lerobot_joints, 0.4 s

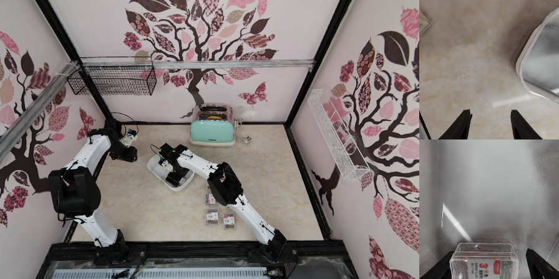R joints 49 147 132 -67 -1 -11, 339 101 27, 7 12 -99, 87 -50 0, 82. L joints 6 104 87 -59 5 20, 389 328 144, 25 -6 -97, -25 -97 -1, 45. Camera -129 -60 899, 64 0 -77, -1 -100 -1
{"right_j1.pos": 49.4, "right_j2.pos": 147.4, "right_j3.pos": 132.0, "right_j4.pos": -66.6, "right_j5.pos": -1.3, "right_j6.pos": -10.6, "right_grip.pos": 88, "left_j1.pos": 6.4, "left_j2.pos": 103.8, "left_j3.pos": 86.6, "left_j4.pos": -59.4, "left_j5.pos": 5.1, "left_j6.pos": 19.5, "left_grip.pos": 48}

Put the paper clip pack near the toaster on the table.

{"right_j1.pos": 49.4, "right_j2.pos": 147.4, "right_j3.pos": 131.1, "right_j4.pos": -66.1, "right_j5.pos": -1.4, "right_j6.pos": -10.6, "right_grip.pos": 87, "left_j1.pos": 6.4, "left_j2.pos": 103.8, "left_j3.pos": 86.6, "left_j4.pos": -59.4, "left_j5.pos": 5.1, "left_j6.pos": 19.5, "left_grip.pos": 47}
